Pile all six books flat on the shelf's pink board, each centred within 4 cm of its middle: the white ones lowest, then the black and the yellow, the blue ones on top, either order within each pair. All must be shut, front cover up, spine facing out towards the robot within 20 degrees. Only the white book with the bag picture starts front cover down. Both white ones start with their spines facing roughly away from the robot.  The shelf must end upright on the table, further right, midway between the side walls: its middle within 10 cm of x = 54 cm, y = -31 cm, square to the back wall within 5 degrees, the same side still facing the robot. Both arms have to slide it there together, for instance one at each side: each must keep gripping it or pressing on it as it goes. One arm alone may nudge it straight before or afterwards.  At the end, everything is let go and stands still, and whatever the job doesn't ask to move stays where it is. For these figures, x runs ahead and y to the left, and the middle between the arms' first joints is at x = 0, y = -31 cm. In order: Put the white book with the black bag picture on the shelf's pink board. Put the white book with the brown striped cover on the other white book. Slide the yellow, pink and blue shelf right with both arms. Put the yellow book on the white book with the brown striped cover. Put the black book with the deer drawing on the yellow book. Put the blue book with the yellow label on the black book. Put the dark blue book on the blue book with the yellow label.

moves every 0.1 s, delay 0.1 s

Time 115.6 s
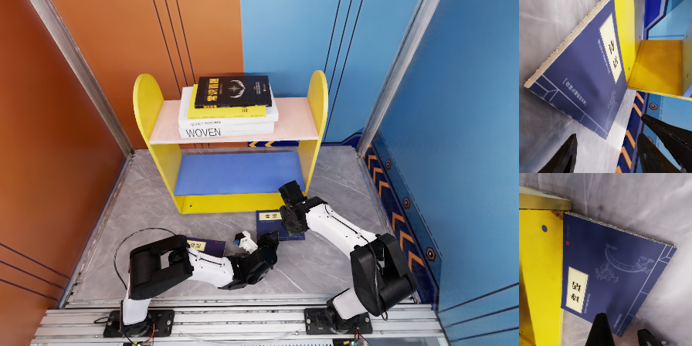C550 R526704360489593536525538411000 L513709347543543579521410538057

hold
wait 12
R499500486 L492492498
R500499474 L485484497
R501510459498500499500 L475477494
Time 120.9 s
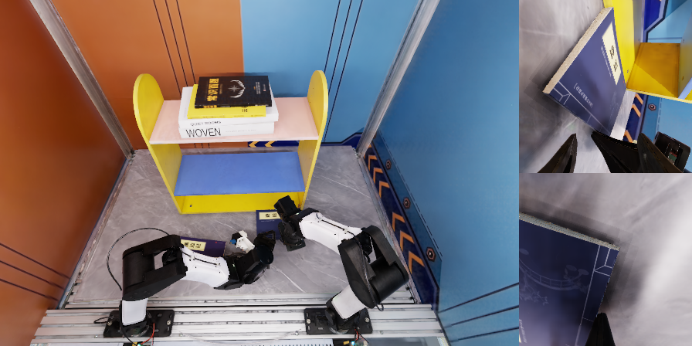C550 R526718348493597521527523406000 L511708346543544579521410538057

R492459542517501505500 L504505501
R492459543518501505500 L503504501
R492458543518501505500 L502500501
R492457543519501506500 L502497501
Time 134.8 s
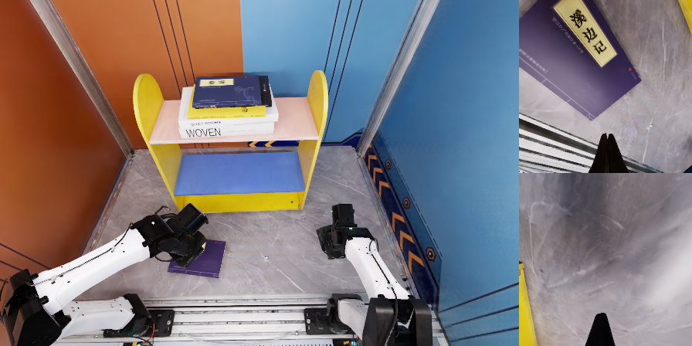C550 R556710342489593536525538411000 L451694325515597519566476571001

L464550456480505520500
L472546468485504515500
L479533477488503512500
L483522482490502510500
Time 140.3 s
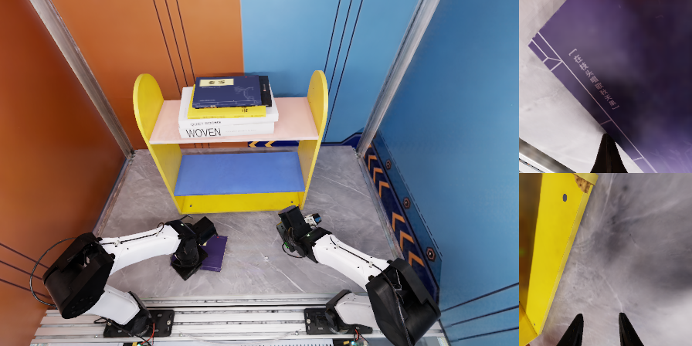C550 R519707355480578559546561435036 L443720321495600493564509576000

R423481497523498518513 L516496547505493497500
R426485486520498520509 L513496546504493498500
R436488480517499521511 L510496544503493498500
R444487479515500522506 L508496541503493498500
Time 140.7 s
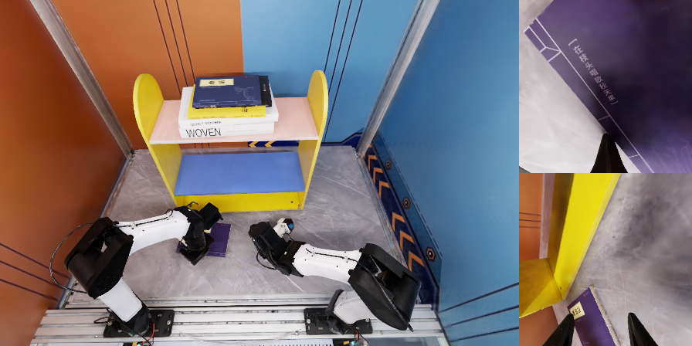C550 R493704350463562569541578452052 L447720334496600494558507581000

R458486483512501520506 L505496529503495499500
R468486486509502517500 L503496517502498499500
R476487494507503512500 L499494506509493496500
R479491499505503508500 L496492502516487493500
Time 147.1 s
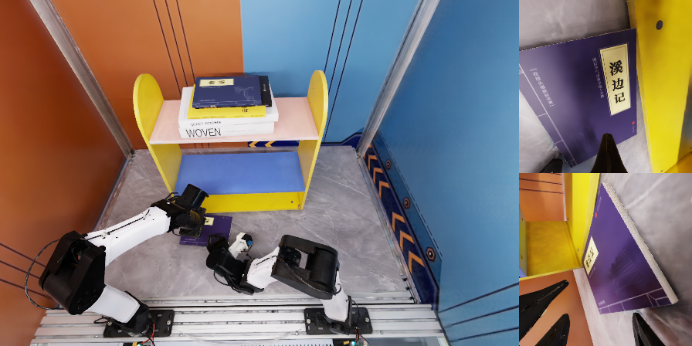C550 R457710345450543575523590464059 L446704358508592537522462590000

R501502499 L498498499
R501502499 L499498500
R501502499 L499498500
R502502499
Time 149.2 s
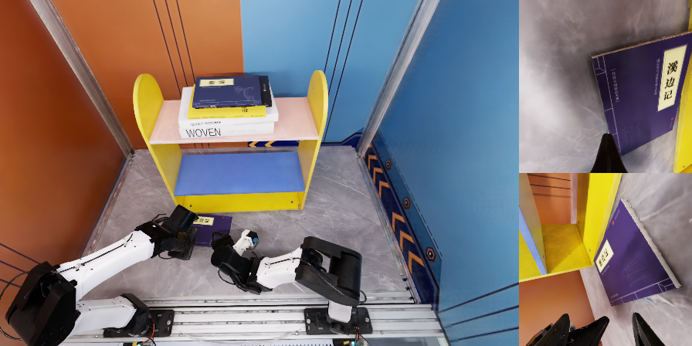C550 R462702343450543575524590464059 L439710339509594534523465591000

R502494498 L499526500
R501493499 L500521502
R500492499 L500516501
R500494500 L499515499
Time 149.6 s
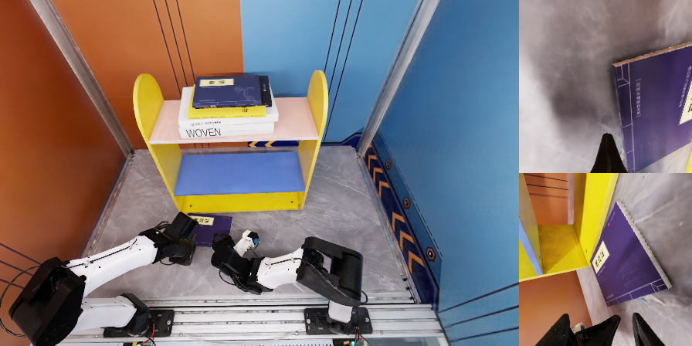C550 R463702342451545575525589463059 L439716339509594534523465591000

R500497500 L497516497
L496517495
L496516495
L496514495
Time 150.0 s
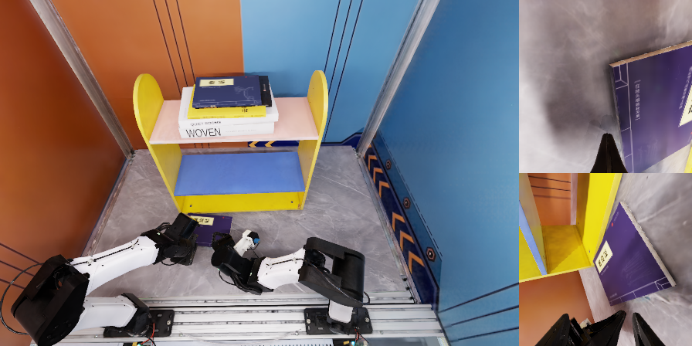C550 R463701342451544575524590463059 L440717339510593535522464591000

L496512495
L495512495499499502500
L495512494498499502500
L496510495498499502500
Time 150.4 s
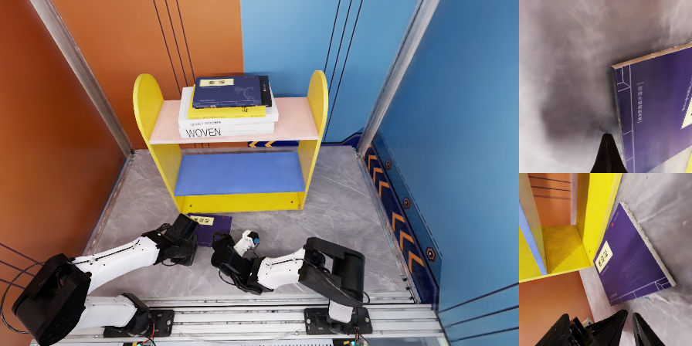C550 R463701342451544575524590463059 L439719339510593535522464591000

L498505498
L498504498
L498504497
L498504496
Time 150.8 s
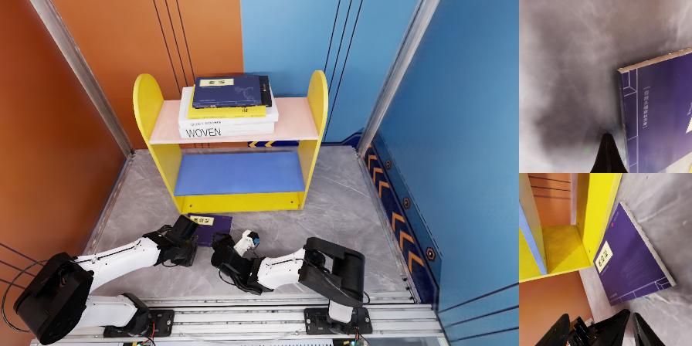C550 R463701342451544575524590463059 L439719339509593536522463591000

L499500498
L500495500
L500496505
L500496510499500501500
L502496512
L503495512501501500500
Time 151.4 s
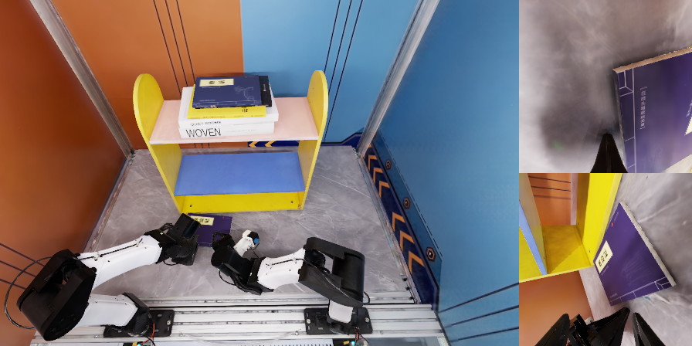C550 R463701342451544575524590463059 L439719340508594534521465591000

L506495511
L510495510
L513495511
L514495511
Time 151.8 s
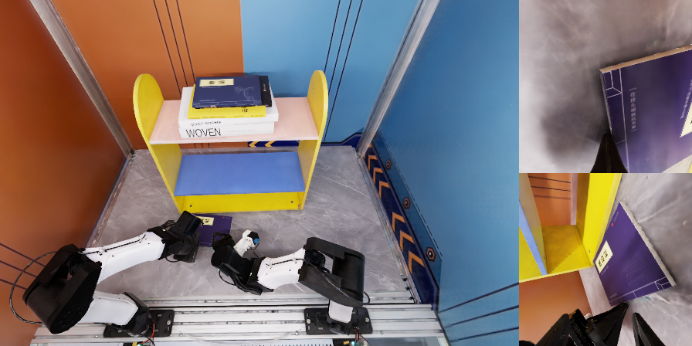C550 R463701342451544575524590463059 L440719342507594534521465591000

R494509504 L513495519503500499500
R488519507 L510495528504500498500
R484526509 L508492536504500498500
R481529511 L507488544505499498500
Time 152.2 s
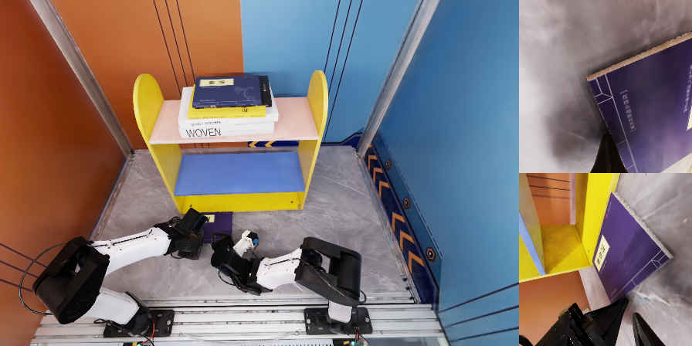C550 R463702343451543575523590463059 L444719344507594533523466591000

R483515510 L506477545507500498500
R484503508501500504500 L506469545511500497500
R488499505501499504500 L507462547515499497500
R490499505501499503500 L507462547518499497500
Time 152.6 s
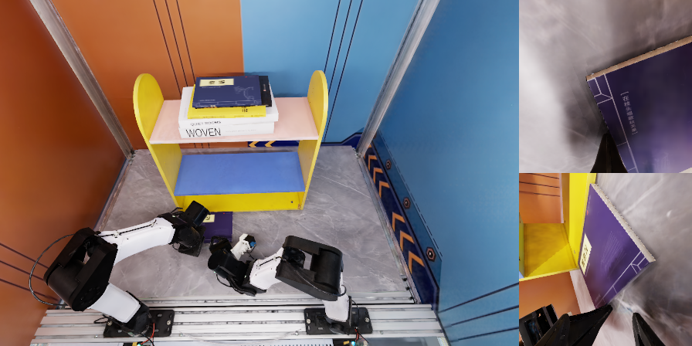C550 R460711343452545575525589463059 L444719344506598521524478595000

R492502504 L507459548519498497500
R493503504 L507459549520498496500
R494504504 L507457549520498496500
R494504503 L507457550521498495500
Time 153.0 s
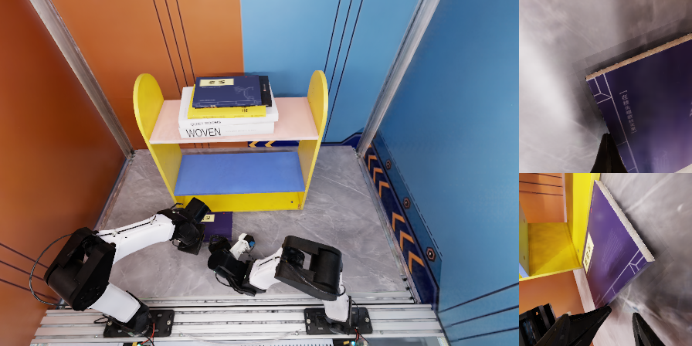C550 R459710344451544575524590463059 L444717344505598519524481595000

R494504503 L508456550521498495500
R495503503 L508456550522498495500
R496500503 L508455551522498495500
R497498503 L508456551523498495500
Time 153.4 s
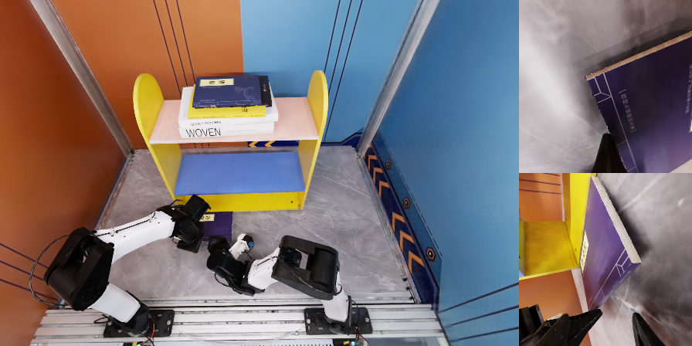C550 R458711344451544575524590463059 L444714345505598517524482595000

R499499502 L508458550523498494500
L508461550523499494500
L508462550524499494500
L508462550523498494500
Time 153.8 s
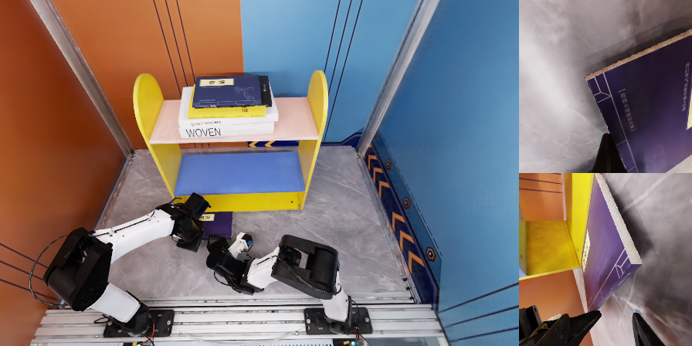C550 R457711345450543575524590464059 L443713345505599516525483595000

L508463550523498494500
L508463550523498494500
L508463550523498494500
L508463550523498494500
R500501509 L508463550523498494500
R499501519 L508463550524498494500
R498500523 L508463550524498494500
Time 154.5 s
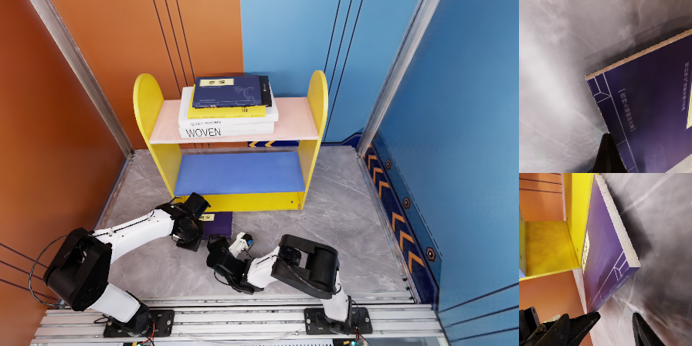C550 R458711346450544575524590463059 L443713345505599516525483595000

R497498522 L508463550524498494500
R496498512 L508464549523498494500
R495498505 L508464550523498494500
R498496499501499507485 L506474533523498494500
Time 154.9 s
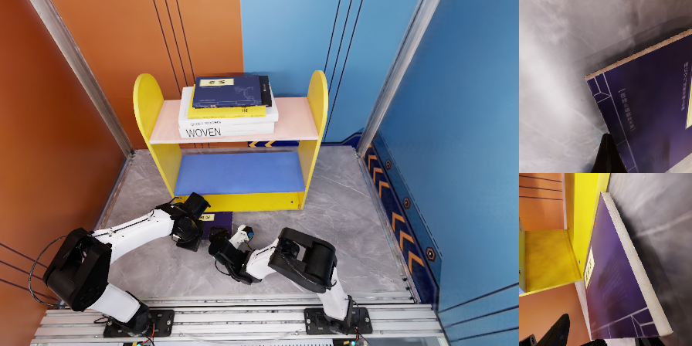C550 R458711353452544575524590463059 L443713345505599517525483595000

R499494497502501513485 L504483517523498495500
R503492496503502519475 L502493501523498495500
R505491496504504522483 L500503485518498496500
R504493496503503518477 L501502488511498497500
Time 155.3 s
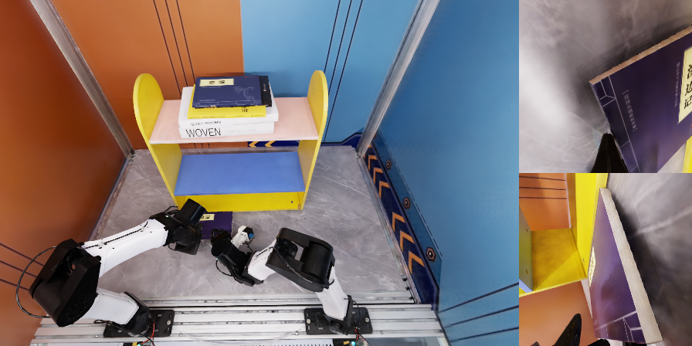C550 R458711353448539576516592464033 L443713343507595529524470592000

R501493496502502514486 L502496498508497497500
R500493497502502509479 L490487508507497496500
R501496496502502507486 L474485505506498496500
R503500496501502503493 L461484500504499497500
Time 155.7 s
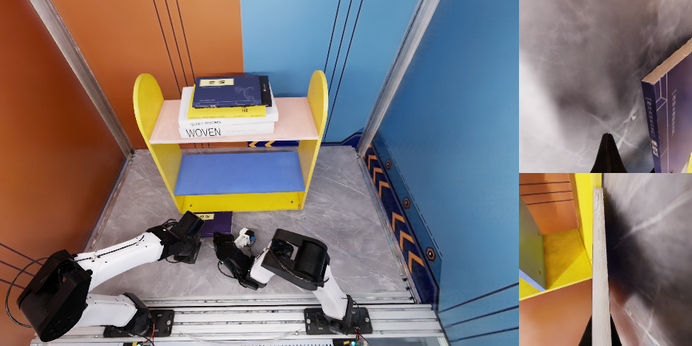C550 R458710353445531578504594465008 L441715340507594534522465591000

R505505496500501501494 L459485496502503498500
R505490491500501500494 L460488492500505499500
R505477485 L460491488499507500500
R506456478 L460491487499508500500
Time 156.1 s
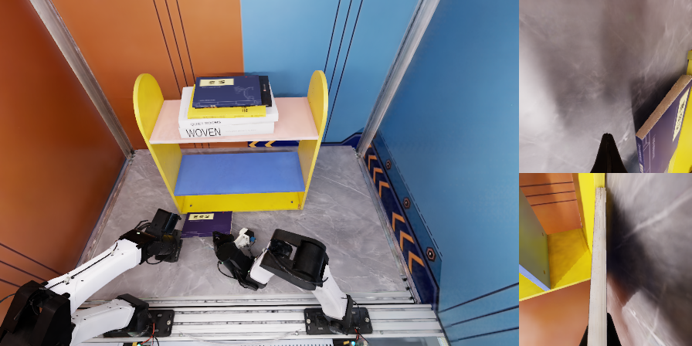C550 R458709352445530578503594466007 L425711340506592538515461591000

R507436473 L461491487499509500500
R513415478504502503494 L477493490499509499500
R522407483506503503494 L493495492500510499500
R529407490508504500494 L505497494500510498500
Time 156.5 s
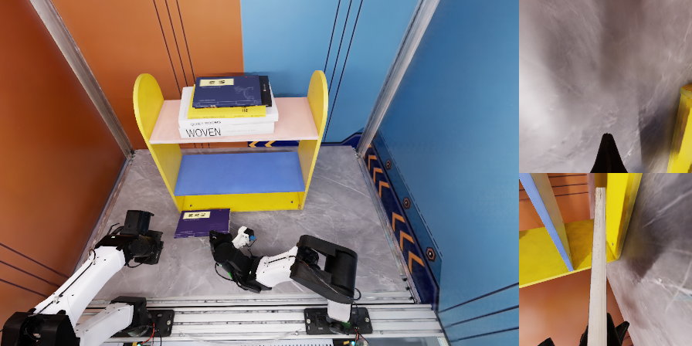C550 R458694346443529577503594467007 L412709338504593538514462592000

R531407493509503498494 L506496497501507498500
R529405493510502498494 L505495499501505499500
R529403493510501498494 L504495499502504499500
R531403493510502498494 L503495500502503499500
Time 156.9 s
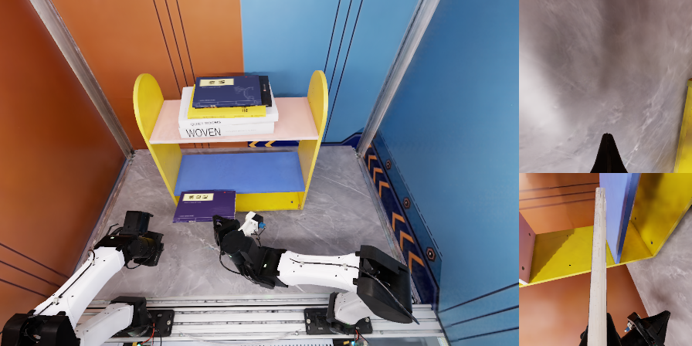C550 R466665344444521580500597474007 L413710336507593536519463591000

R532404493510501497494 L502496501
R533405492510501497494
R534406492510501497494
R535406493510502497494
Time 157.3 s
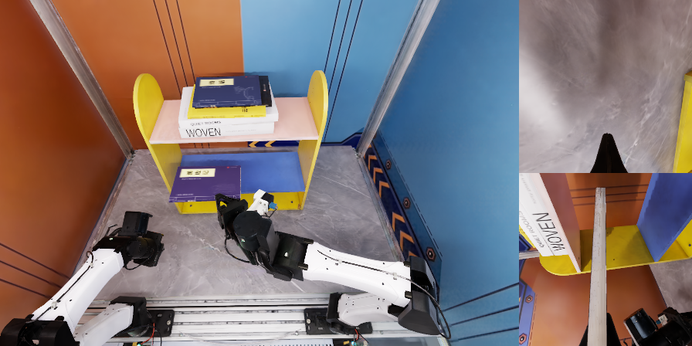C550 R473630342443511582499599486007 L414708336509592537522462590000

R536406493510502497494
R536409492510501497494
R536413492510501497494
R528429493508500496494
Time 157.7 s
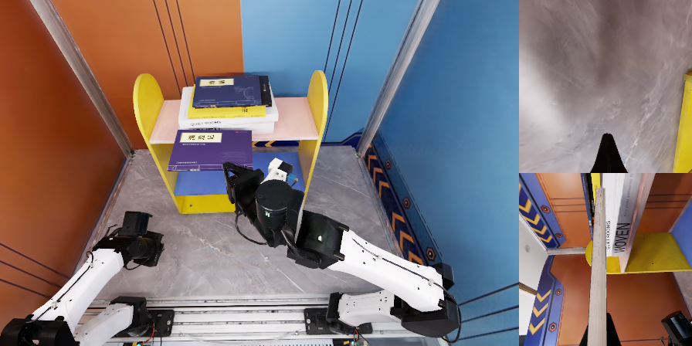C550 R483597340445501583496600497007 L414708336509592537522462590000

R521443495506500495494
R514462496504499494494
R510473496503499494494
R507487495502498495494
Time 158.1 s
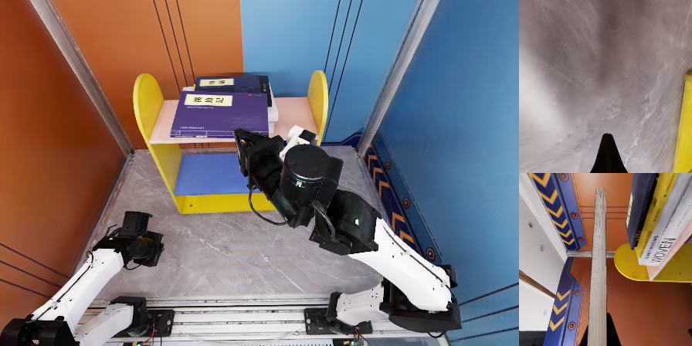C550 R489577340447495584497600504007 L414708336509592537522462590000

R505493495501498497494
R504497495
R504495495
R504492495501498502494
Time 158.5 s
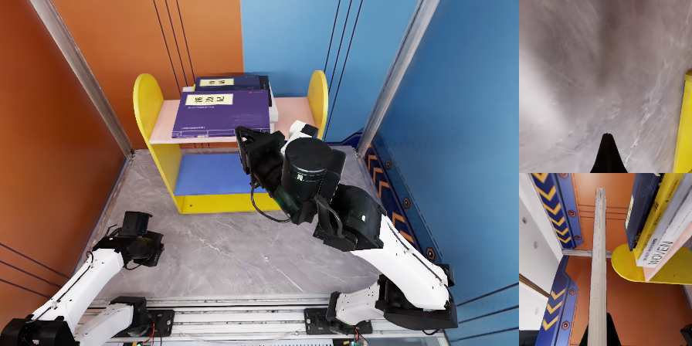C550 R490577340446498584503600504007 L414709336509592537522462590000

R505490495502498503494
R505490495502499503494
R504492496501499503494
R505492497501499503494
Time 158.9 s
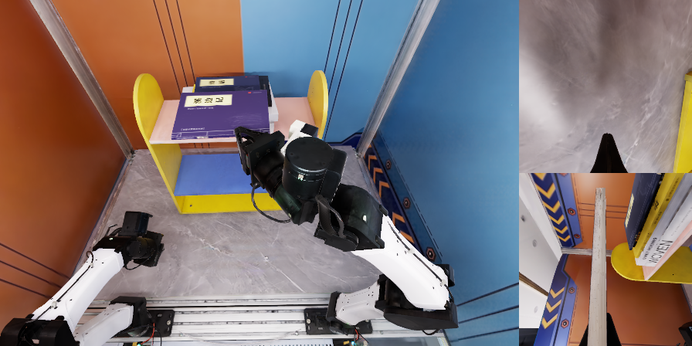C550 R490576340445498584503600504007 L414709336509593537522462590000

R505493497501499503494
R504495498
R503496499
R501498500
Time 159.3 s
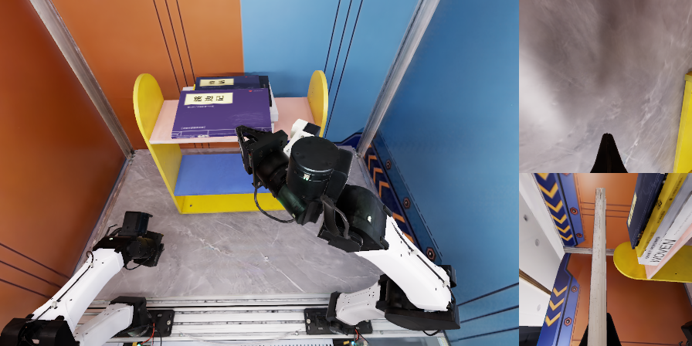C550 R491575339445497583502600505007 L414709336509593537522462590000

hold
hold
hold
hold
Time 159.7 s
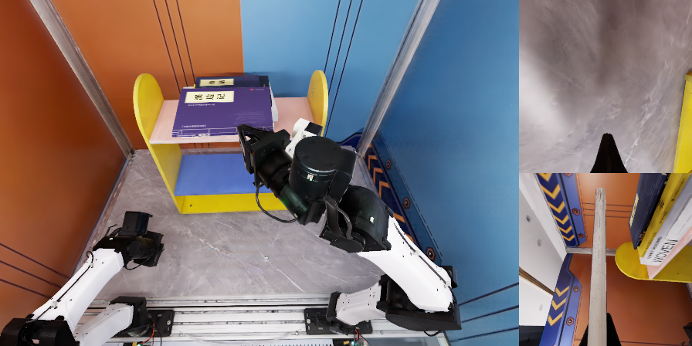C550 R491574339445496583501600506007 L414709336509593537522462590000

R499502501
R499502501
R499502501
R499502501
R499502501
R498502501
R498502500
R498502500
R498503515
R498504529
R496506547
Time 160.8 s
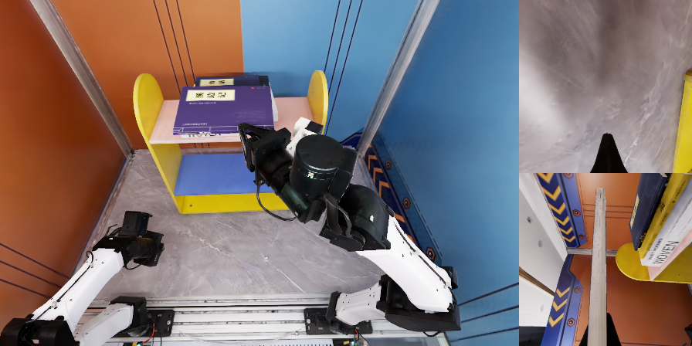C550 R492574341446495584500600505007 L414708336509592537522462590000

R490506554499498500494
R487504557499495501494
R487499555500493502494
R490494552501493503494
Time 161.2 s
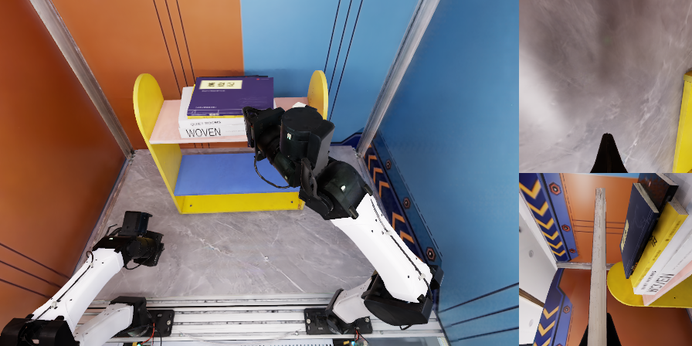C550 R492580362450501587504600501007 L414708336509592537522462590000

R491490551502493504494
R492489551503493504494
R492491552503494503494
R492494546502495503494
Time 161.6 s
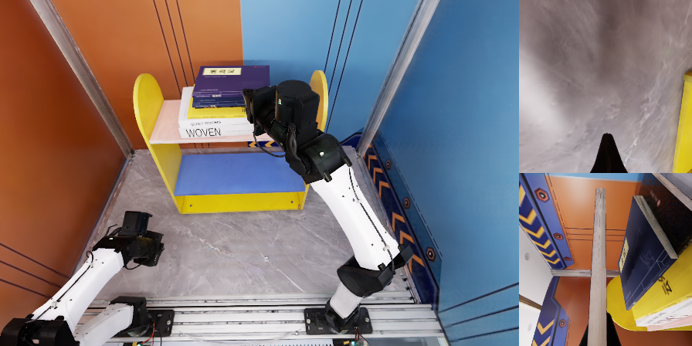C550 R491581383449502586502600500007 L414708336509592537522462590000

R492497538501495502494
R494507521496496501494
R496514509493497500494
R498520500490497500494
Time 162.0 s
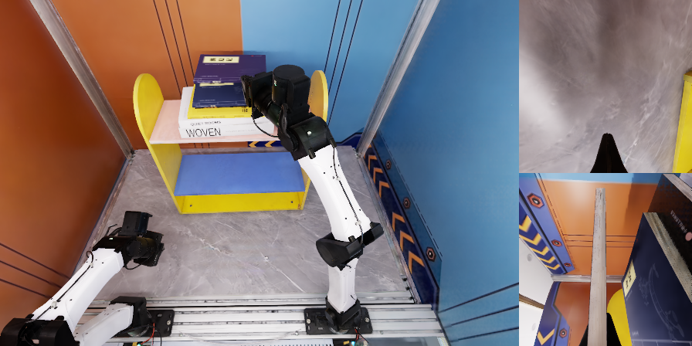C550 R489582396447501585500600499007 L414708336509592537522462590000

R499520498489498500494
R500516498492499500494
R500512498494499499494
R500507498497500499494
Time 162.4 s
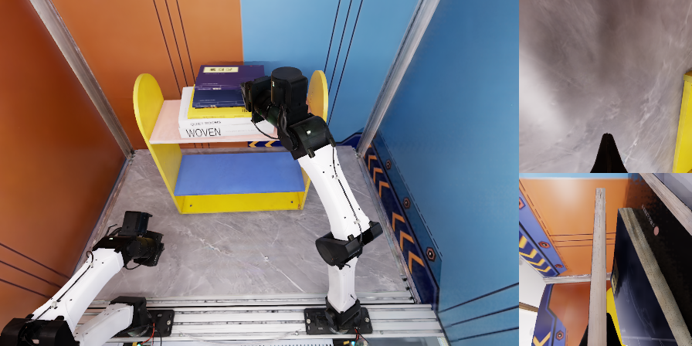C550 R489587397445508583500600491007 L414708336509592537522462590000

R501501497
R502500498
R502499497
R502499498
R502499498
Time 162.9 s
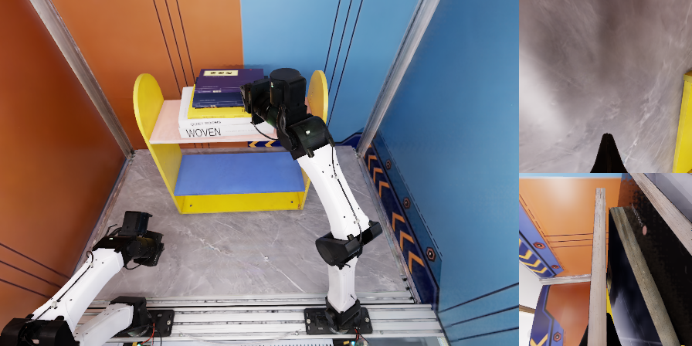C550 R488588397445510583501599489007 L414708336509592537522462590000

R501498498
R501497498
R501497498
R501497498
R501497498
R501497498
R501497498
R501496498
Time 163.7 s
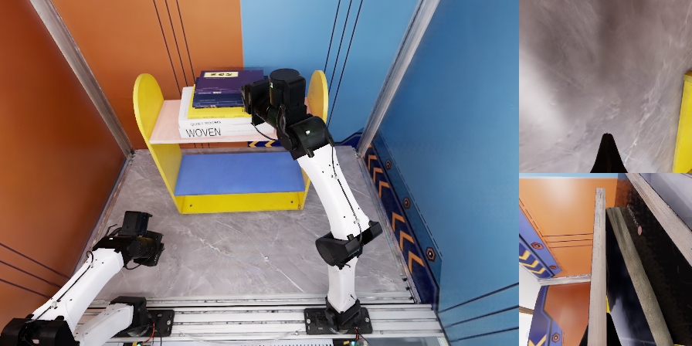C550 R488589397445511583502599488007 L414708336509592537522462590000

R501496498
R501496498
R500497498
R500497499
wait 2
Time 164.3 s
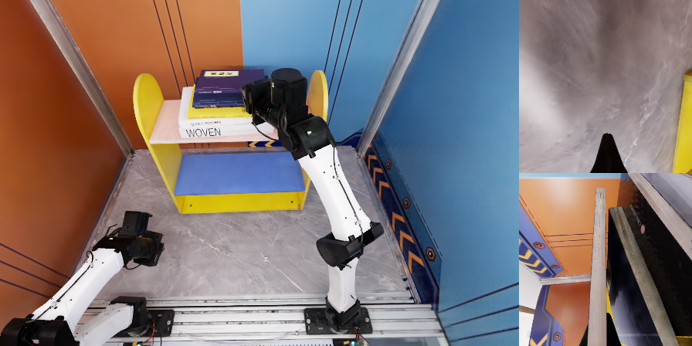C550 R489588396445510583501599489007 L414708336509592537522462590000

hold
R499499501501499501514
R500499501502500501507
R499499501503500500517
